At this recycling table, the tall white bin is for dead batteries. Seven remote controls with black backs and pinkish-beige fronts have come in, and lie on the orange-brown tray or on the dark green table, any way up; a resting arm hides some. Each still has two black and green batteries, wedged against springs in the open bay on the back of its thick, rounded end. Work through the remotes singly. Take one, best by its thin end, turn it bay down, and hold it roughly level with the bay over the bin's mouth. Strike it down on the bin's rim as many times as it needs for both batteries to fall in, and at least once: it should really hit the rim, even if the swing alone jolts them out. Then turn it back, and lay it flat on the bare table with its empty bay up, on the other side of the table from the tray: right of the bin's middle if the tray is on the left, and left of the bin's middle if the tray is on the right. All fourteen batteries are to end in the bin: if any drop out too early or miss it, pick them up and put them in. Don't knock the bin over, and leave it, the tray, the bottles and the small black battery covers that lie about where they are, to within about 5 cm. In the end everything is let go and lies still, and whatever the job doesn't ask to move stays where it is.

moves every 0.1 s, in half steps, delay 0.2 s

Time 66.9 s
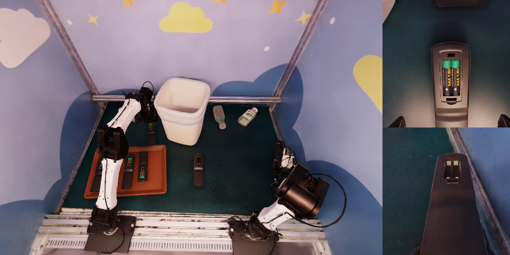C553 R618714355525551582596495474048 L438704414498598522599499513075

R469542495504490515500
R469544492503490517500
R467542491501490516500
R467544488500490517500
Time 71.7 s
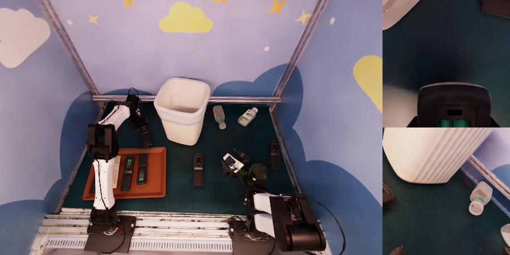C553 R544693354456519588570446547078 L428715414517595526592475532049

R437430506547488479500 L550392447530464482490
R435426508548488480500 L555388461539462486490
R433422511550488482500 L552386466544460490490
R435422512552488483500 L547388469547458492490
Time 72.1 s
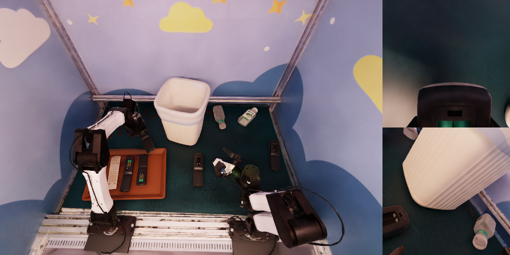C553 R531688352444511582557433548078 L432707399521593529583467545049

R433424511550488484500 L539392469552456493490
R431426510552488486500 L535394468555454492490
R430424509551490487500 L533394467558454487490
R428426508553490488500 L531392470562454485490
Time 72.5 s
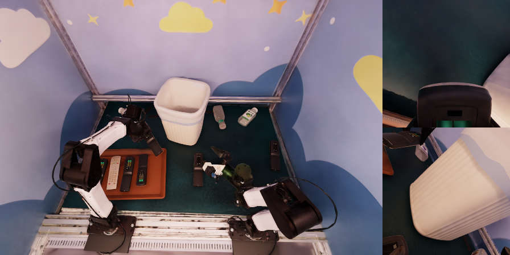C553 R518683350433504574543421543078 L440698389516588546576460552049

R428424508551490490500 L529392474566454480490
R430428509553490491500 L526390477567456479490
R455440512541498495500 L530390479569460476490
R480452510530504499500 L531388480571462472490
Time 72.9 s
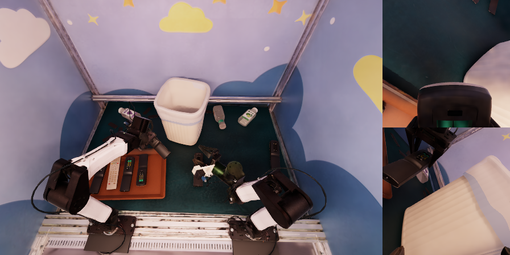C553 R504678349424496565532411533078 L447691379509576565567447553049

R499460512520508502500 L540386482571466470490
R503464512517508504500 L545382485572468468490
R503464512515508506500 L547382489566472466490
R503464512515508506500 L540388492560474464490
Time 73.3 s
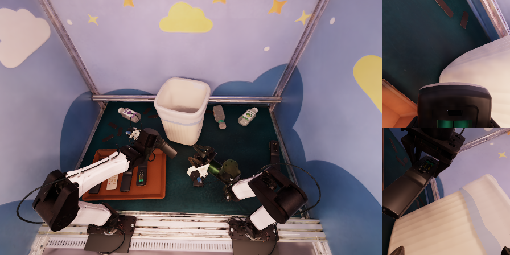C553 R500675349421493561528407525078 L455685373505557582558432544049

R503468512513508507500 L529396494552476466490
R501480508507506505500 L511416498538480471490
R502492504 L508432496531484473490
L507444493527486475490
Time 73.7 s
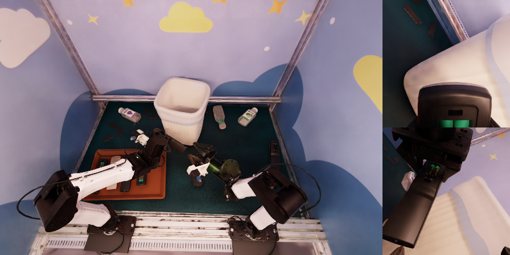C553 R500671350423488563530407519078 L464676372504537593549418531049

L514450488523488477490
L514452488521490478490
L510454490520490480490
L509452491520490480490
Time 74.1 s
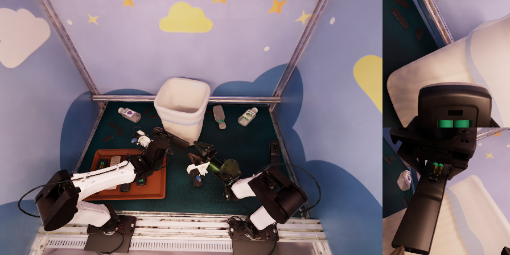C553 R500671351424487564531407518078 L466672371503529596543413525049

L510454490520492480490
L511454491518492478490
L506458492517492480490
L501462496513494482490
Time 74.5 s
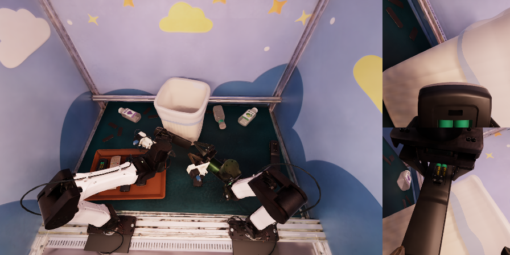C553 R500671351424487564531407518078 L469670370502525597540411522049

L498464496512494484490
L498466496510496485490
L498466496510496485490
L498466496510496485490
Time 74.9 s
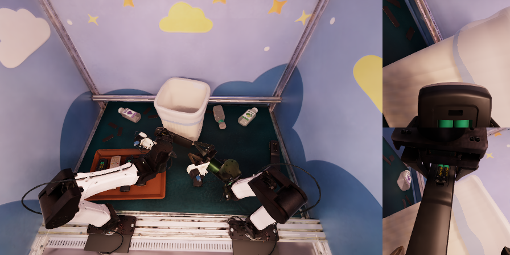C553 R500671351424487564531407518078 L469669370501523597538410521049

L498470496509496487490
L498474496507498490490
L498480496505498493490
L497484498
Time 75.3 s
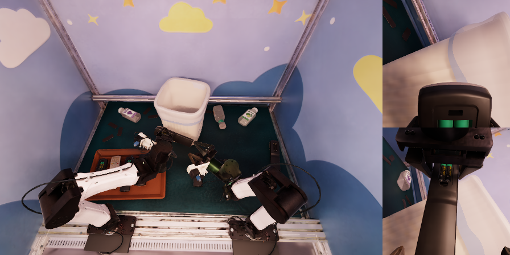C553 R500671351424487564531407518078 L469668370501520598534408519049

L498492499
hold
hold
hold
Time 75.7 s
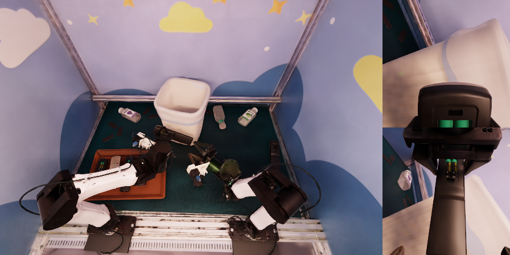C553 R500671351424487564531407518078 L469665369500518598532407517049

R489504526502496504500
R479506546504492508500
R473504559507490510500
R483486542511492513500
R486470527513494512500
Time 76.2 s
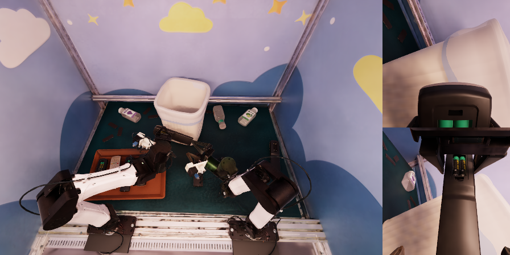C553 R498675355423489563531407521078 L469665369500518598532407517049

R485470521512496511500
R485480524509498509500
R488490523507498505500
R490492520505498503500
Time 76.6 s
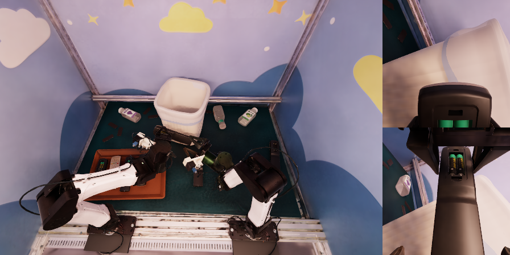C553 R495673360422484560534408519078 L469665369500518598532407517049

R492490519505498503500
R494490515505500503500
R496492517505500503494
R496494517503500502494
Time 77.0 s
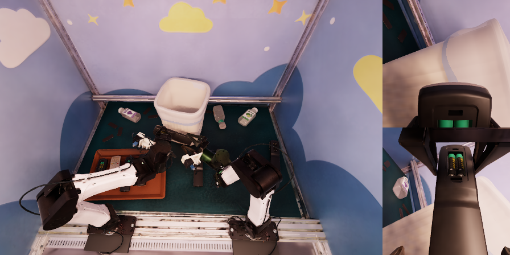C553 R492673363421483559534408519078 L469665369500518598532407517049

R495494514
R497492510
R500496507
R503500507
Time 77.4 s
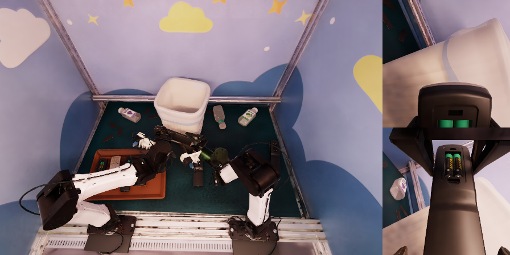C553 R491672365421481559535408518073 L469665369500518598532407517049

R503500507
R501500506
R501500506
R502498504
R502498504
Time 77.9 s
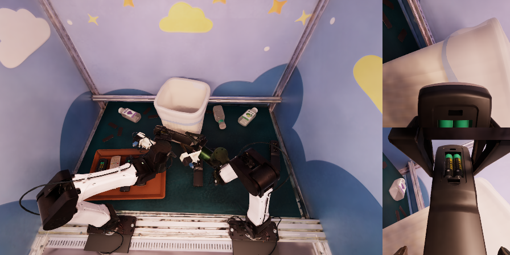C553 R491672365421481558535408518073 L469665369501518598532407517049

hold
hold
hold
hold
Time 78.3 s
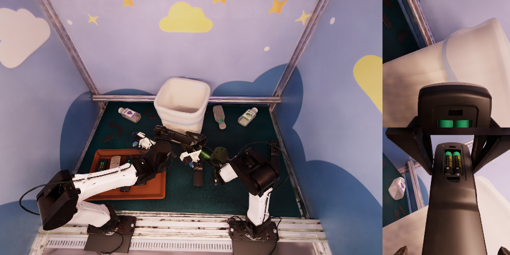C553 R491672366421481559535408518073 L469665369501518598532407517049

R501498498502500501460
R501500498500500500460
R500500500500500500460
R500500500500500500460
R500500500500500500460
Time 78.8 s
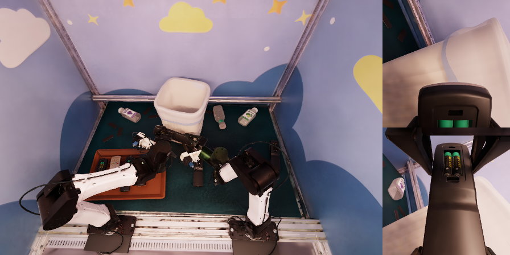C553 R491672366421481559535408518048 L469665369501518598532407517049

R500500500500500500460
L500500500500500500522
L500500500500500500522
L500500500500500500520
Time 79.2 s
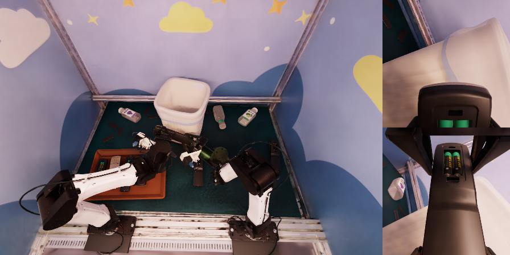C553 R491672366421481559535408518048 L469665369501518598532407517049

hold
L498504499
L498504499
L499500477499500502507
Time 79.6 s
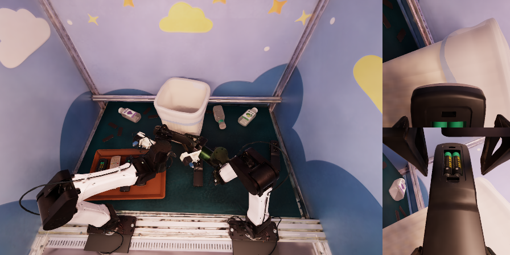C553 R491672366421481558535408518048 L469665369501518598531407517069

L499496457499500502507
L497492432
L490496417
R505494496504500498490 L481516423495496511500
R510488493507500497490 L472534433490498520500
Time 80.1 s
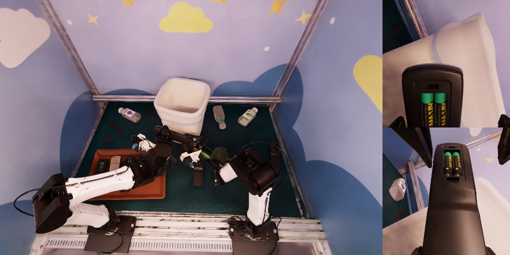C553 R491672366421481558535408518048 L472660363504516599530406514076

R521476488515500496490 L458556445484502533500
R530462482522498493490 L452568451480508545500
R541438473532496493490 L448578456477514550500
R548416468542494493490 L451584458476518554500
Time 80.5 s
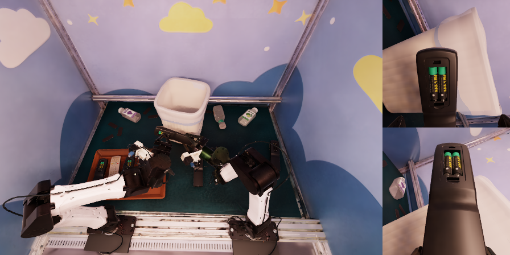C553 R493672366421481558534407517048 L470660352507519598534407515076

R549408466543492494490 L456592461471522558500
R546410467543490494490 L458594463470524560500
R545412468542490493490 L458596463468526558500
R543414471543488491490 L454598462468526558500
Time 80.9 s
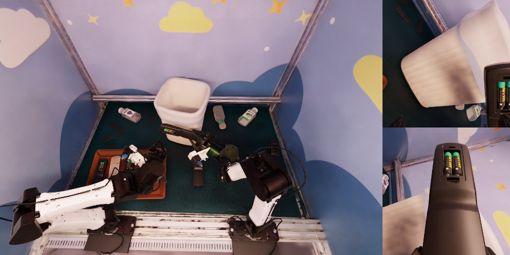C553 R501661364420474554532405502048 L463667347510529595552417520076

R541408477544490490490 L451596462467526557496
R538404485547490489490 L448596466467524557500
R537400492549492486490 L446594466464524558495
R537406500550492484490 L447592464462524556500
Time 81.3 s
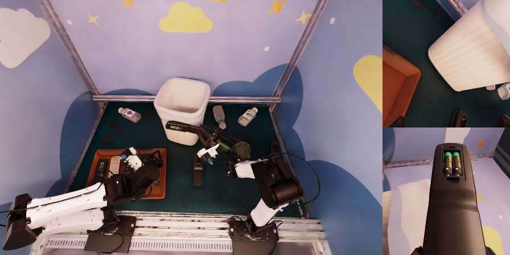C553 R509650363417468546529405487048 L458676342514543589570432522074

R536414511551496480490 L444590465460524555500
R535420520552498478490 L444590465460524555500
R533436536552502476490 L444590462460524555500
R532456552547506475490 L443590459460526555500
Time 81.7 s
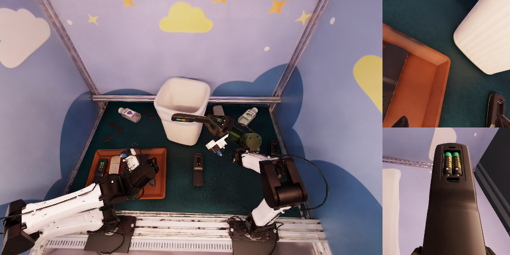C553 R517635366414463536523410464048 L451684338512558580584451523071

R531472566545510475490 L441588458462528554500
R530476571546512477490 L439588459462528554500
R530478575547514479490 L445578460466524547500
R529482577547516482490 L451570465470522542500
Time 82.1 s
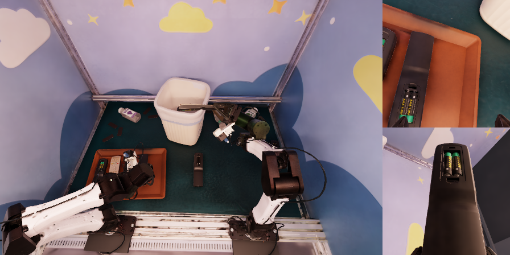C553 R523627374411466529512420441048 L445693335506572569595474519071

R529488580546516484490 L459558468473518535500
R530490583547518487490 L463552473476514530500
R529492587547520489490 L469542478481508523500
R528494589547522492490 L474536481486506520500
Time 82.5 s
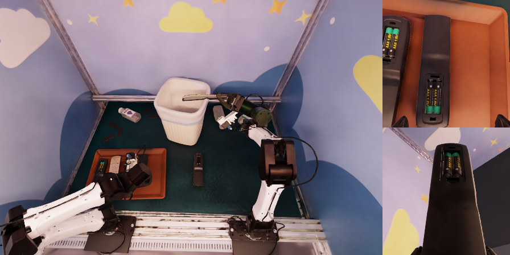C553 R527624387409468526500436423048 L440699332502580560599489511071

R526496590548524495490 L476532483488502516500
R526500590546524498490 L477528484490500515500
R520500568532520500490 L477528484490500515500
R520498566528520505490 L477528484491500513500
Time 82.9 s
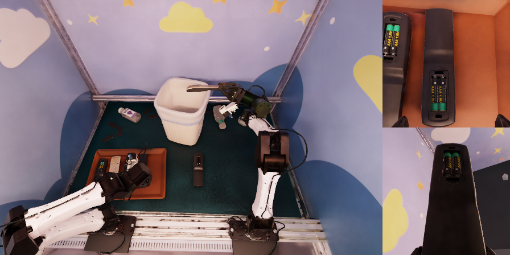C553 R531624400409467525491458410048 L439700331501581558599493509071

R517494562525522510490 L480524486492500511500
R517488566526522511490 L487514491495500507500
R517494559517520514490 L495504497
R517494556513518517490
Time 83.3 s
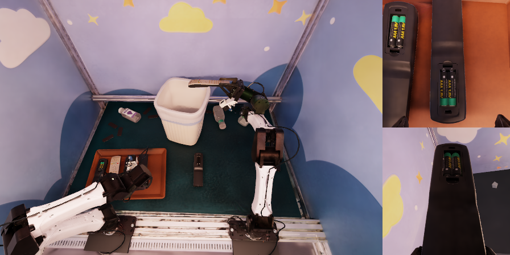C553 R533625408409465524484476404048 L437703329496583555600498509071

R514492549510518517490
R513488547510518517490
R512488545510518517490
R513488544509518519490
